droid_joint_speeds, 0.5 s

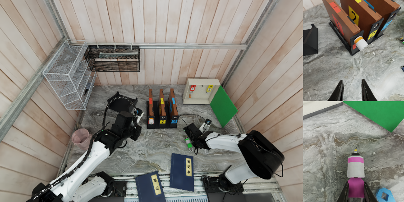R joints 34 89 33 -14 47 61, 287 -260 45, 59 -48 -65, -61 -79 3, 23. L joints -31 59 46 -31 2 3, 264 141 192, 59 -40 -70, -56 -83 -1, 27. Camera -106 90 878, 62 -3 -78, -4 -100 1

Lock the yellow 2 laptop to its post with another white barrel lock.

[0.00, 0.00, 0.02, -0.03, 0.00, 0.01, 1.00, 0.00, 0.00, 0.00, 0.00, 0.00, 0.00, 0.70]
